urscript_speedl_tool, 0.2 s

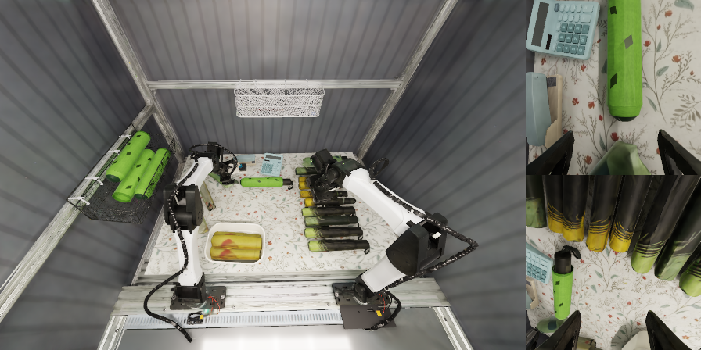R 211 623 406, -11 95 29, 26 30 -92, 58. L -144 693 562, 53 80 29, 1 34 -94, 72. Camera 795, -1 77 63, 100 1 0

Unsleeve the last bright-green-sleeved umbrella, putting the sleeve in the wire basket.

speedl(in_tool([-0.002, 0.000, -0.004, 0.00, 0.00, 0.00]), a=5) # right
rq_move(89) # right
speedl(in_tool([0.000, -0.003, -0.001, 0.02, 0.03, 0.02]), a=5) # left
rq_move(49) # left
